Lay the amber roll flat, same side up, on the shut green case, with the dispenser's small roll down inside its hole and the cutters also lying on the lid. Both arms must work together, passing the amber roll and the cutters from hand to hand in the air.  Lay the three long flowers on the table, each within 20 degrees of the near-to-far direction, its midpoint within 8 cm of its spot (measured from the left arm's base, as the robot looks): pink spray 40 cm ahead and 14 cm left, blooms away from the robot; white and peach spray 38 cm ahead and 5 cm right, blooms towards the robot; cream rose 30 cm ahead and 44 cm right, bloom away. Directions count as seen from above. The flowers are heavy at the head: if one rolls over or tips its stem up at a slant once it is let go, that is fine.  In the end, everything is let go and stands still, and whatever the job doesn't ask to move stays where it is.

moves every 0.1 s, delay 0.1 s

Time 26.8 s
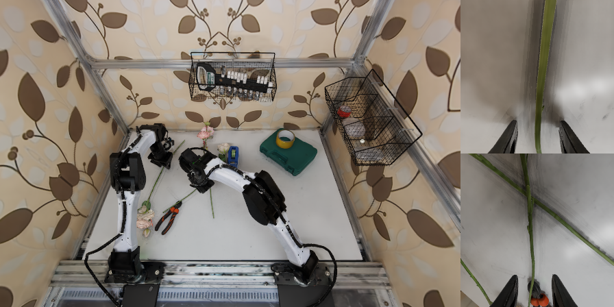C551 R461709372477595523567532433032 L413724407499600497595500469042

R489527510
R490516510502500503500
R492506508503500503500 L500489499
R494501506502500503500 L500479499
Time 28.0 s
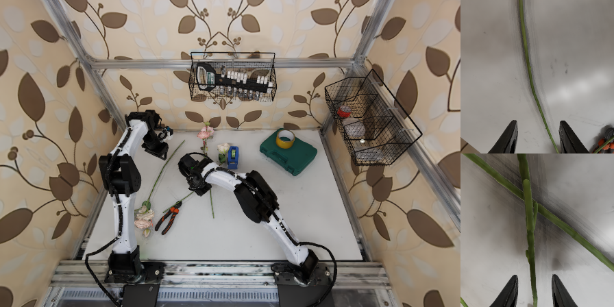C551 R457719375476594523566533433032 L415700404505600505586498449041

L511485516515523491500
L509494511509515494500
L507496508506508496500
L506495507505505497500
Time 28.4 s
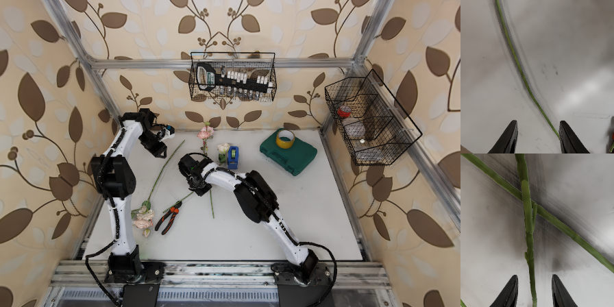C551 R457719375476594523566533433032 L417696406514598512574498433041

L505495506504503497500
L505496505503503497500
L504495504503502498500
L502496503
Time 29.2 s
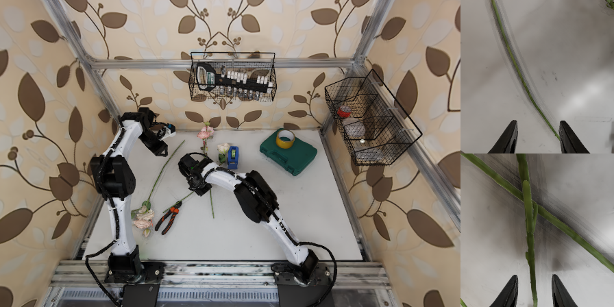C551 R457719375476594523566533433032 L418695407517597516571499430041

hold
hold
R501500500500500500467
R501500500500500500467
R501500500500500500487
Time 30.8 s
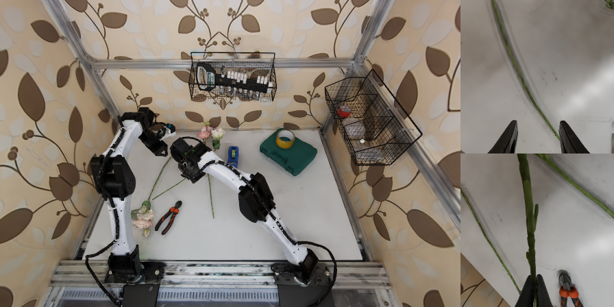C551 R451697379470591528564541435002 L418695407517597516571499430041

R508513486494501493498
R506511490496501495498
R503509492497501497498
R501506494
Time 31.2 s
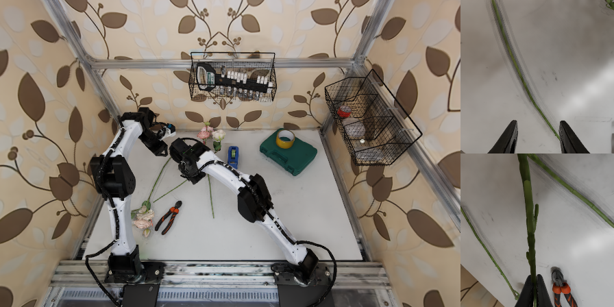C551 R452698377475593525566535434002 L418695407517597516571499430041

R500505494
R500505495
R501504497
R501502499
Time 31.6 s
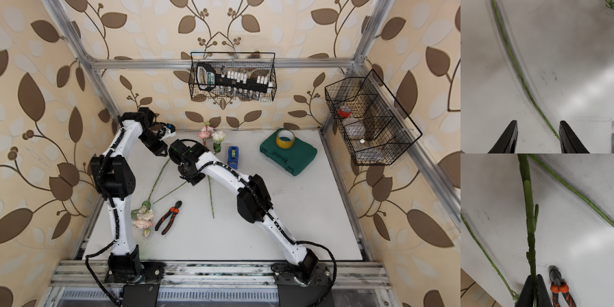C551 R452699375476594524566534433002 L418695407517597516571499430041

R501500501
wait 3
R511500498500498499498 L514503501501491499500
R521499494499496499498 L529506502502482498500
R540493487500491500498 L550510505504468497500
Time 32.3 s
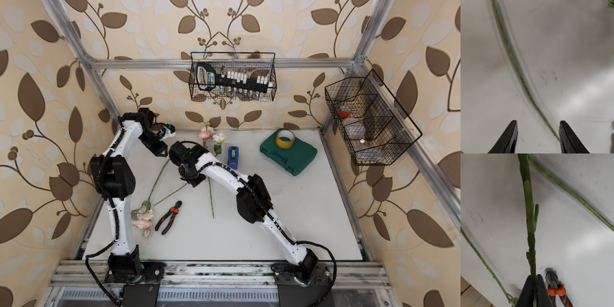C551 R455703374479596521568529432002 L418696406517597515574498433041

R549473487504486506498 L570508512508459497500
R558459487507482511498 L579507517512451497495
R562458487507481512498 L578508520514445497495
R564471484507478511498 L570508521514443498500
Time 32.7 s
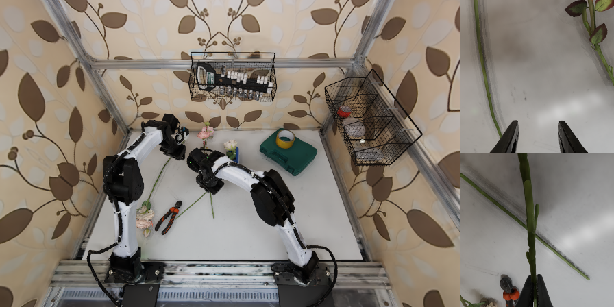C551 R476704365482597514576523439002 L441701405510597522592499460038

R564482481506476510498 L564510521513442498500
R566491478504474508498 L550516520510449499500
R563492478505473509498 L538522514507456501500
R562495478506472509498 L516521505502469502500
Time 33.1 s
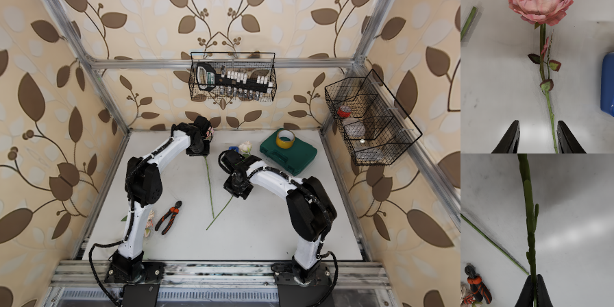C551 R503703357477597510584525452002 L464701411499593536600499505037

R563499476506472509498 L502516502501479503500
R554510479506473508498 L493512500500487503500
R546521481505474507498 L495511502500493503500
R522529489505479507498 L497510503500496503500
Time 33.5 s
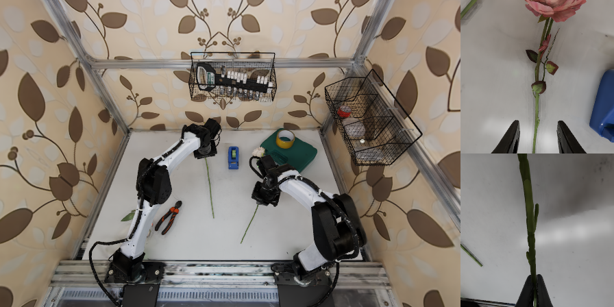C551 R527707349473596505590527466002 L467703411492593536597499524037

R503530498506484507498 L498510503500497503500
R490522507508489508498 L499510503500498503500
R488517510507492507498 L500510501
R489508506505495507498 L501506500
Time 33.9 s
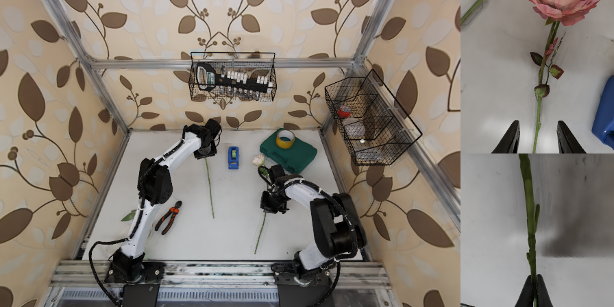C551 R533718347471596503593529478002 L466705412489592536596501528037

R490502504503496506498
R491498501502497506498 L501498501
R492497501501497505498 L501498501
R492497500501497505498
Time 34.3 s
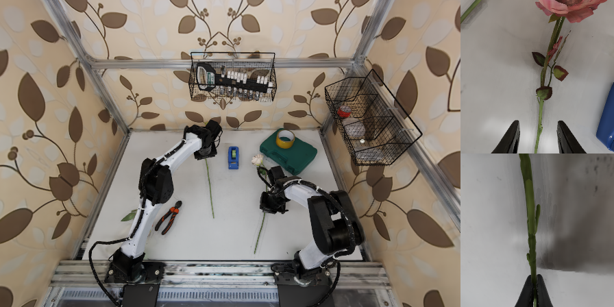C551 R532720348470595505593530480002 L466706412487592536596502528037

R492497500501497505498
R493497500501498505498
R495497501501499503498
R497498501
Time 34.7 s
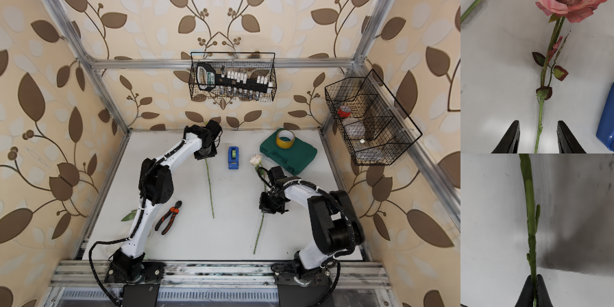C551 R531719347467594504593533482002 L466706412487592536596502528037

R499498502
R500498502
hold
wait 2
R500499501501500500540 L502514501
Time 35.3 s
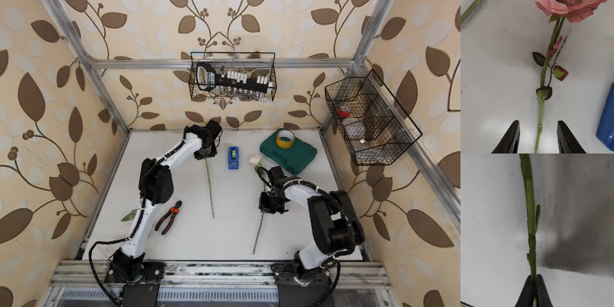C551 R530719347466594504592534482002 L466706412487592536596502528037

R500499501501500500540 L504528501
R500499501500500500532 L503539500
R500499500500500500507 L501543498
L503536500
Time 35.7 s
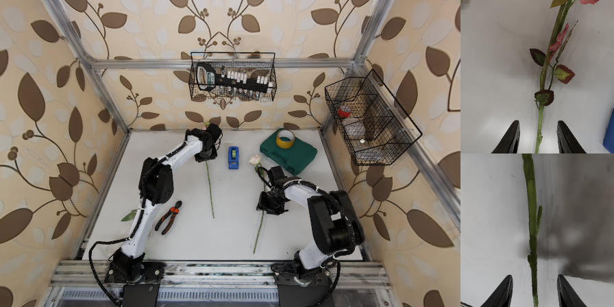C551 R530719348466594505592535482045 L466712412488592536596502528037

L503529501
R504488499 L503519501
R508477498 L502513500
R514460498 L501510498
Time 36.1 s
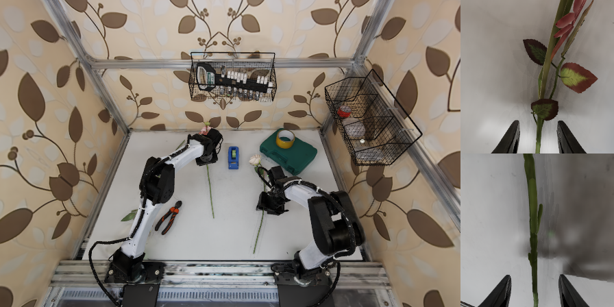C551 R530718347466594505592534483046 L466718413488592537596501528037

R518449498 L500510497
R516450495 L500511496
R512457490496499500500 L499511495
R506476487494498499500 L499510495
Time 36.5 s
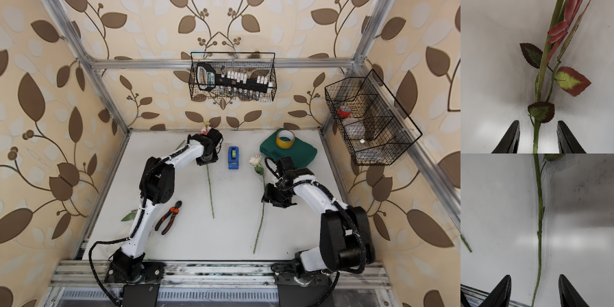C551 R535702350465593510592536484046 L467718413489592538596500528037

R504490488493499499500 L499508496
R502498490494500500500 L501504498
R501499495496500500500
R501498499
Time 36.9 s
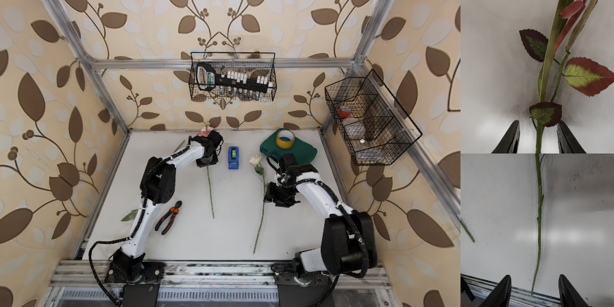C551 R536699347466594506592534483046 L466721412488592536596502528037

R501498500
R500498501
hold
hold
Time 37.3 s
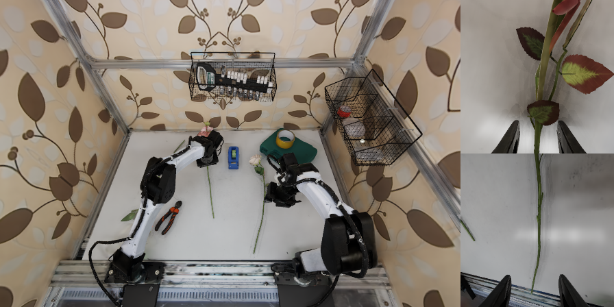C551 R536698346466594505592534483046 L467721412488592536596502528037

hold
hold
hold
hold
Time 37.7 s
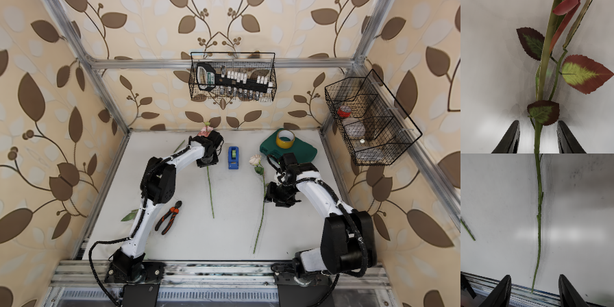C551 R536698346466594504592534483046 L467721412488592536596502528037

hold
L499499500500500500463
L499499500500500500463
L499499500500500500485
hold
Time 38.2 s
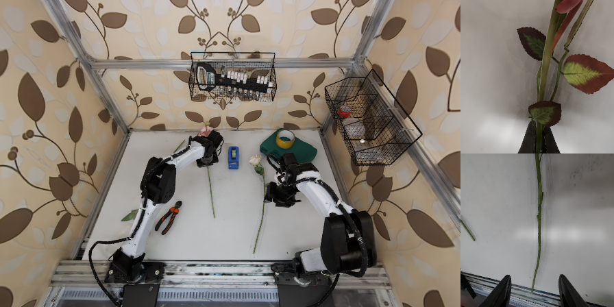C551 R536698346466594504592534483046 L467721412488592536596502528004

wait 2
L499490495
L500480490
L499465483
L500448476
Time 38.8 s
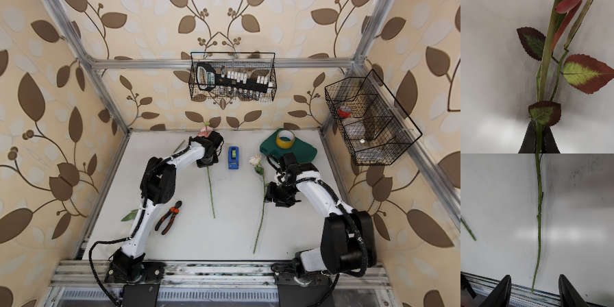C551 R536698346466594504592534483046 L466721411487592536596503528004

L501440475
L503436479503500497497
L503451487504499497497
L501468492503499498497
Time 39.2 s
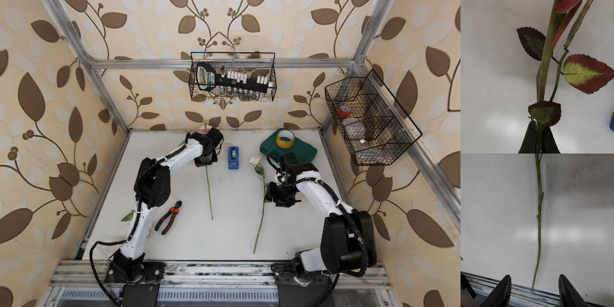C551 R536698346466594504592534483046 L467709405487593535596503527004

L500481496
L500486497
L501485499
L501485499
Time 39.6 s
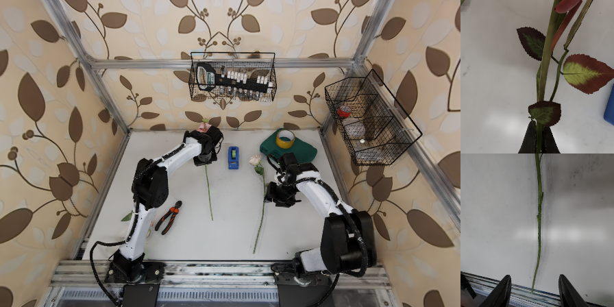C551 R536698346466594504592534483046 L466706403487593534596503527004

L502485500503500498497
L502486501503500498497
L501489501
L500495501
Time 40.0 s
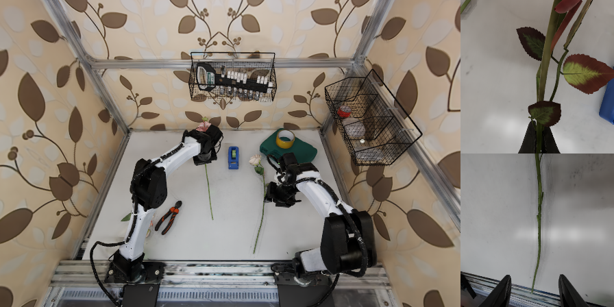C551 R536698346466594504592534483046 L467703403488593536596502528004

hold
L500502501
L500502501
L500502501
L500502501
L500502500
L500502500
L500502501
L500502501
L500502501
L500502500
L500502500
L500502500
L500502500
L500502500
R493500513503501498500 L484499498500500501497
R486500526506501495500 L468497496502501501497
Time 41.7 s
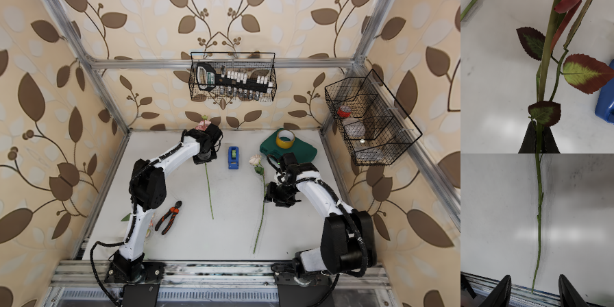C551 R536698347466594504592534483046 L467702403488592537596501528004

R476500546510502491500 L444493491501502501497
R470500559514504488500 L426480496502503498497
R468500569517505486500 L419473501503503496497
R469500573519507486500 L421476501502505495497
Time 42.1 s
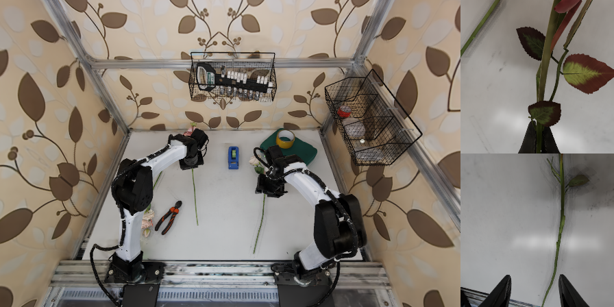C551 R527698359472595511595529487046 L447705398485593532595506529004

R470499575520507485495 L425484496499508495497
R471498576520507485495 L427490493497510495497
R470497575520505484500 L427492491496511496497
R471497574520505484500 L426491491496511496497
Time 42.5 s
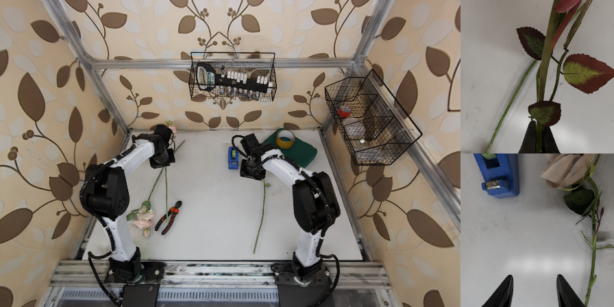C551 R514699382485595528598519489042 L418701396487595530595504530004

R473498569520504484500 L427490490496512496497
R476498565519503484500 L427491488496512496497
R482498555516503486500 L427496487498512496497
R486498547514502487500 L428500490502512497497
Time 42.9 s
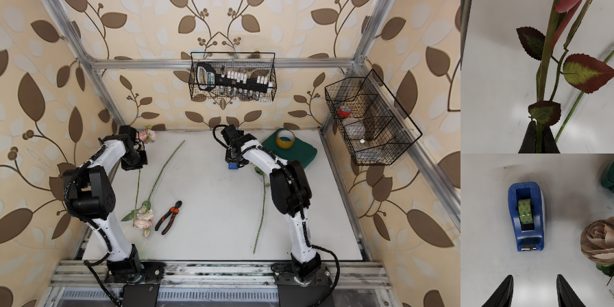C551 R502699404496589545599510490042 L390701391489596524596503528004

R496499526509502489500 L446522496509512499497
R503501511505501491500 L463542502515512500497
R507502501502501493500 L486552506513511500497
R506501500501501495500 L498540516513510500497
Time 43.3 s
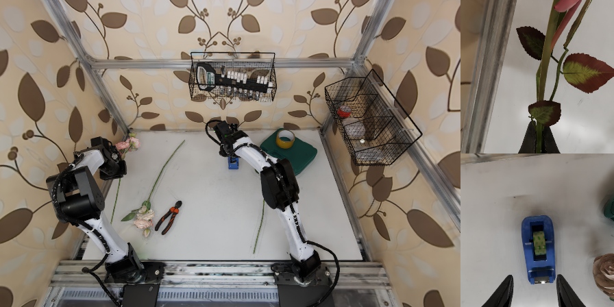C551 R498698413501585553599505490042 L371711383491596525597503526004

R505502500501501495500 L498520528514507501497
R504502500501501495500 L499519522510505499497
R503502500501500496500 L501514515506504498497
R501502500 L503508511505504498497
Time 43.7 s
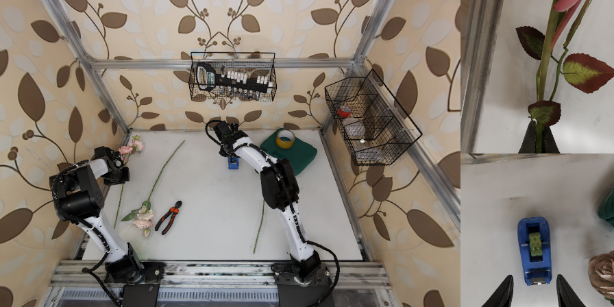C551 R499698413504584554599502489042 L370719386490594533598503522004

R500503500 L504505508503504497497
R500503500 L505505506502504497497
R500503500 L505504505502503497497
R500503499 L505504505502503497497
